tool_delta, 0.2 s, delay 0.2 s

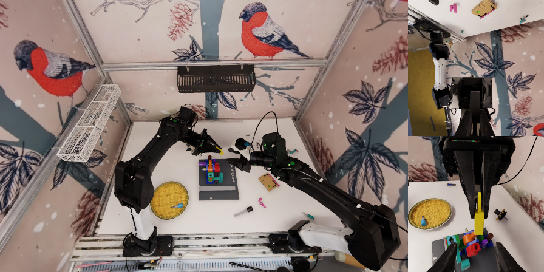R 96 615 402, -86 36 36, 33 -15 93, 41. L 49 596 419, 90 37 -22, 28 -12 95, 10. Camera 883, -1 77 64, 100 1 0

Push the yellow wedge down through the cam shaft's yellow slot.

R507505520504499500499 L500500500500500500490
